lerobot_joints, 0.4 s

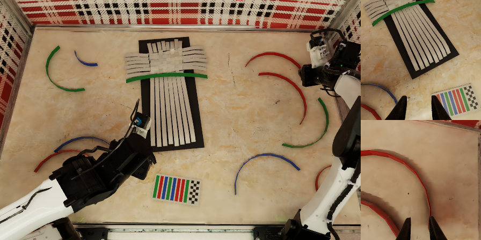R joints -19 125 89 -17 -17 -24, 534 -431 47, 63 9 -77, 18 -98 2, 26. L joints -54 64 50 -41 -20 -24, 221 102 167, 59 -24 -77, -39 -92 -1, 31. Camera -2 8 859, 40 -1 -92, -1 -100 1
{"right_j1.pos": -18.7, "right_j2.pos": 125.5, "right_j3.pos": 88.9, "right_j4.pos": -17.3, "right_j5.pos": -17.0, "right_j6.pos": -24.0, "right_grip.pos": 27, "left_j1.pos": -53.8, "left_j2.pos": 64.3, "left_j3.pos": 50.3, "left_j4.pos": -40.5, "left_j5.pos": -20.3, "left_j6.pos": -24.4, "left_grip.pos": 32}

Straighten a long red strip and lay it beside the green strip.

{"right_j1.pos": -19.8, "right_j2.pos": 126.9, "right_j3.pos": 90.0, "right_j4.pos": -17.6, "right_j5.pos": -16.6, "right_j6.pos": -21.1, "right_grip.pos": 27, "left_j1.pos": -54.0, "left_j2.pos": 64.6, "left_j3.pos": 50.3, "left_j4.pos": -40.4, "left_j5.pos": -20.4, "left_j6.pos": -24.5, "left_grip.pos": 32}
